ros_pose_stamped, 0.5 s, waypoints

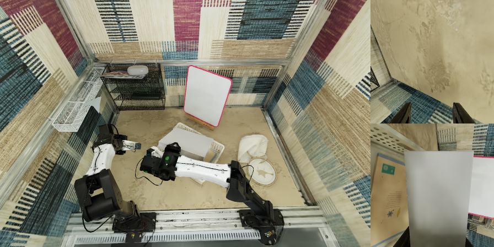R 277 105 206, 87 -16 -46, 44 -15 88, 44. L 364 396 124, 58 -1 -82, -81 13 -58, 47. Camera -111 59 880, 63 -1 -78, -3 -100 -1
right_pose: {position: {x: 0.2768, y: 0.1051, z: 0.2061}, orientation: {x: 0.675, y: 0.526, z: 0.343, w: 0.388}}
right_gripper: {position: 0.0442}
left_pose: {position: {x: 0.3644, y: 0.3959, z: 0.1239}, orientation: {x: -0.629, y: 0.716, z: -0.204, w: 0.225}}
left_gripper: {position: 0.0474}

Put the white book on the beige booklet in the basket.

right_pose: {position: {x: 0.3107, y: 0.1051, z: 0.1425}, orientation: {x: 0.712, y: 0.476, z: 0.332, w: 0.396}}
right_gripper: {position: 0.0004}
left_pose: {position: {x: 0.3646, y: 0.3960, z: 0.1242}, orientation: {x: -0.629, y: 0.715, z: -0.205, w: 0.226}}
left_gripper: {position: 0.0464}
